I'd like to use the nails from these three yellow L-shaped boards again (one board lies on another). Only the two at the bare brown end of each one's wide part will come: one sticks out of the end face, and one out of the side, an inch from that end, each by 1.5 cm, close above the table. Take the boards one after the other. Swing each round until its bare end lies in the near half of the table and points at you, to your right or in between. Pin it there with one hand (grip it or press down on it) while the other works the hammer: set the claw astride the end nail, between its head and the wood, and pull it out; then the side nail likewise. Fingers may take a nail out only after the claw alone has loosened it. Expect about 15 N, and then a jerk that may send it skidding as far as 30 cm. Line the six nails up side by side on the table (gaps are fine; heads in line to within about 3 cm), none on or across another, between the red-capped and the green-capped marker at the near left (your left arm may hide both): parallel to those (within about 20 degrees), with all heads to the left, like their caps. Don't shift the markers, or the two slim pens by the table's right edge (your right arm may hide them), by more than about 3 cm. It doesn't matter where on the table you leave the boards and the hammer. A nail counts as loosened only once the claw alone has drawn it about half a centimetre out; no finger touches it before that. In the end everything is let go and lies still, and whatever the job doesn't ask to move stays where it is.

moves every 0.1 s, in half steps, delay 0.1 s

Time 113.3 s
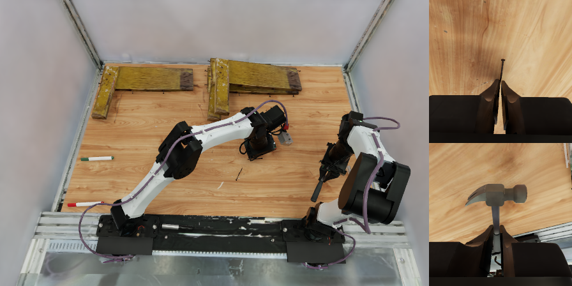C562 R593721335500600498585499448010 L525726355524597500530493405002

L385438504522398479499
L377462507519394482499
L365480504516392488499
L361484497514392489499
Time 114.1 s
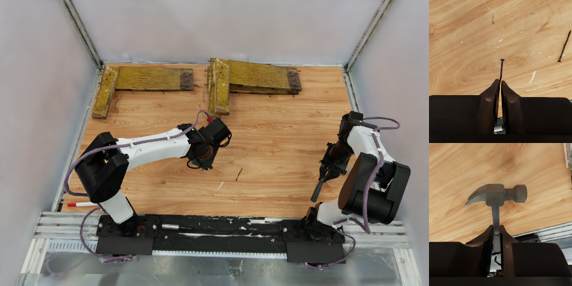C562 R593721335500600498585499448010 L482719345512594531595498470002

L331496476506392501499
L323500470505392504499
L320502462501394507499
L319504459500396509499
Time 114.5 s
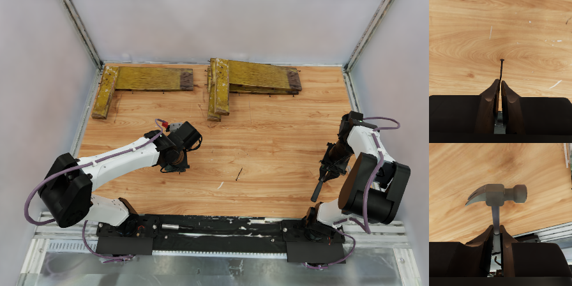C562 R593721335500600498585499448010 L460717341497594535598495521002

L317508454498396510499
L318510448497398512499
L317512443495402511499
L322510438493406510499
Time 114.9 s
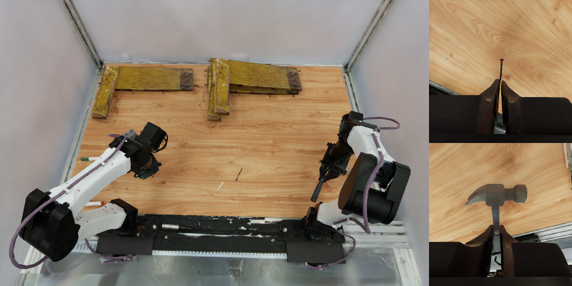C562 R593721335500600498585499448010 L435716336480594529572494569002

L325512436490408509499
L332512434488414508499
L345518436485424504499
L360522440487432501499
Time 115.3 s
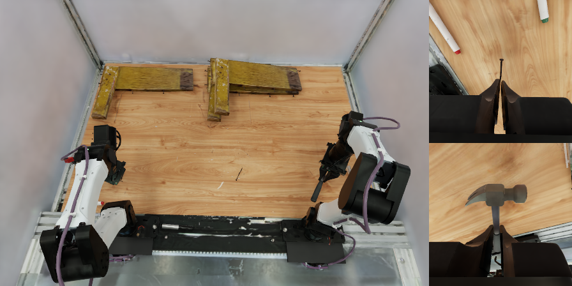C562 R593721335500600498585499448010 L410716330466593515528495596002

L393538459489452500499
L418554477494468499499
L453562497497488501499
L475566502
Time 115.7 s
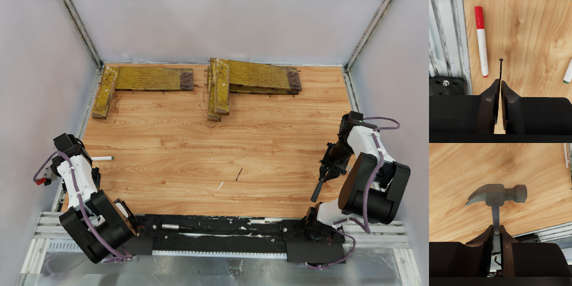C562 R593721335500600498585499448010 L394723323466594496494502600002

L487552505503504503499
L489542504503504503499
L491528505503504503499
L493522501
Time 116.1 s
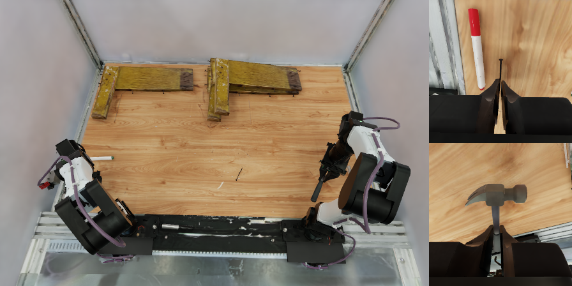C562 R593721335500600498585499448010 L393729324465594498494500600002

L495516498
L498514495
L500512491
L502512490
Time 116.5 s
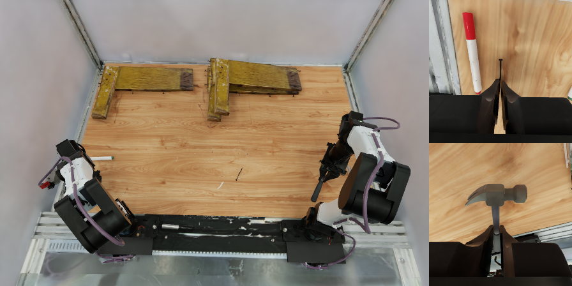C562 R593721335500600498585499448010 L392729325464593499494498600002

L503514488
L502512490
L501506494
hold
